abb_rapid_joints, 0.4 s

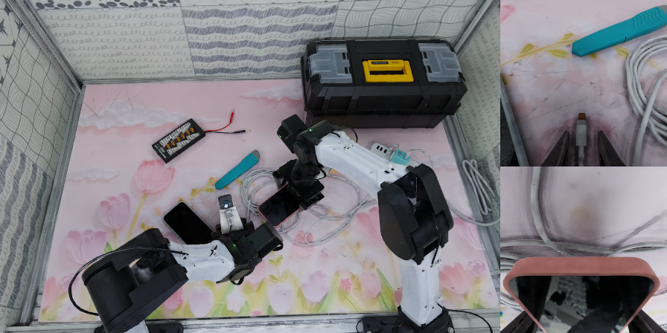R joints 30 122 94 -63 -14 83, 322 -65 47, -16 20 -97, -80 -60 1, 73. L joints -58 104 42 -6 -47 -61, 274 95 14, 73 17 -66, 23 -97 1, 25. Camera -18 42 921, 44 0 -90, -3 -100 -1
T_ROB_R: MoveAbsJ [29.5,122.1,93.6,-62.8,-13.7,82.6], vmax, fine, tool0;
T_ROB_R: g_MoveTo 73.2;
T_ROB_L: MoveAbsJ [-58.1,104.1,41.8,-5.6,-47.0,-60.8], vmax, fine, tool0;
T_ROB_L: g_MoveTo 25.1;

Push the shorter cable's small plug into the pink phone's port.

T_ROB_R: g_MoveTo 58.0;
T_ROB_L: MoveAbsJ [-58.1,100.8,42.6,-9.6,-46.2,-60.0], vmax, fine, tool0;
T_ROB_L: g_MoveTo 0.0;
